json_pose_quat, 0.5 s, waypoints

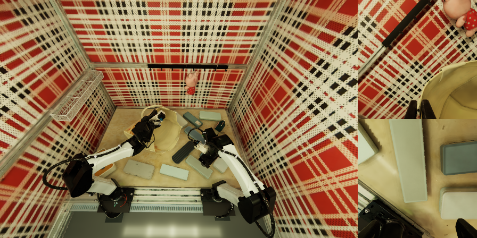R 164 -241 169, 4 5 -100, 72 -69 0, 79. L 395 82 338, 98 -16 8, -6 -70 -71, 5. Camera -121 -65 895, 64 0 -77, 1 -100 1
{"right": {"position": [0.164, -0.241, 0.169], "rotation": [0.015, -0.919, -0.394, -0.031], "gripper": 0.079}, "left": {"position": [0.395, 0.082, 0.338], "rotation": [0.227, -0.603, 0.312, -0.698], "gripper": 0.005}}

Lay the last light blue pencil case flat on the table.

{"right": {"position": [0.160, -0.241, 0.171], "rotation": [0.017, -0.917, -0.398, -0.023], "gripper": 0.080}, "left": {"position": [0.395, 0.080, 0.331], "rotation": [0.221, -0.611, 0.317, -0.691], "gripper": 0.000}}
